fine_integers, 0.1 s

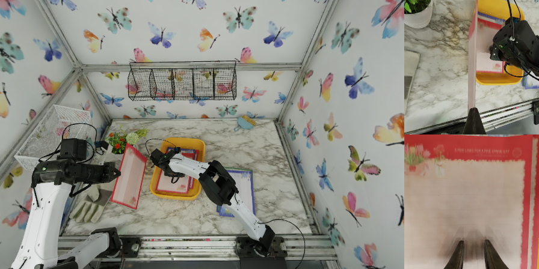R 342 63 28, 37 -10 -93, -11 -99 7, 27. L 209 263 270, 42 -33 -85, -6 -94 34, 1. Camera -120 -65 901, 63 0 -77, -1 -100 -1
34222,6304,2816,29984,-1437,5781,2704,20850,26316,27005,27233,161,6151,52

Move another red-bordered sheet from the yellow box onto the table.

34005,6346,2315,29961,-1381,5518,2998,20858,26321,27016,27235,153,6158,0
